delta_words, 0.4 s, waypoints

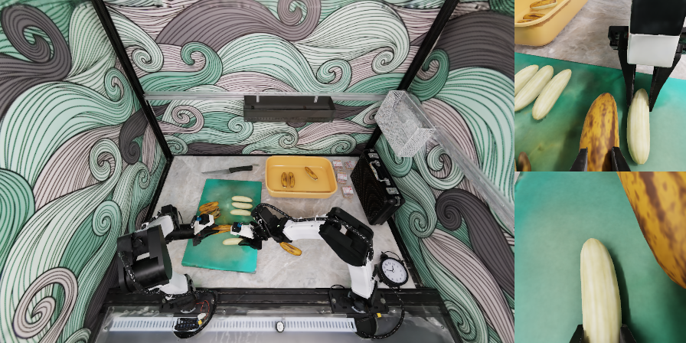R -65 864 352, -74 67 -1, 1 3 100, 23. L -167 800 375, 86 43 29, 27 11 -96, 16. Camera 892, 0 76 65, 100 0 0

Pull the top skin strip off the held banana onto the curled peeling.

R right 5 up 26 away 29 tipnear 2 cw 2 tipleft 1 close 1 L left 34 up 1 away 51 tipnear 4 ccw 3 tipleft 2 close 2
